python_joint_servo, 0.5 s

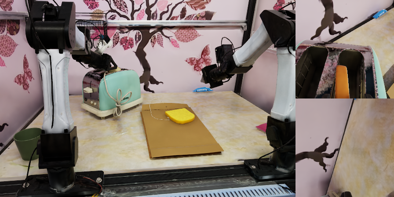R joints 5 98 55 15 -7 77, 485 -242 148, 86 19 -46, -41 -27 -87, 0. L joints 0 103 79 -7 39 19, 501 198 222, 66 -63 -41, -68 -73 2, 34. Camera -436 137 399, 93 -11 -34, -11 -99 0
right.servo_j([0.085, 1.716, 0.958, 0.267, -0.119, 1.345])
right.gripper.move(0.000)
left.servo_j([0.000, 1.806, 1.372, -0.123, 0.686, 0.328])
left.gripper.move(0.034)

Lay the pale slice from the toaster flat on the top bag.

left.servo_j([-0.015, 1.835, 1.347, -0.058, 0.644, 0.311])
left.gripper.move(0.036)
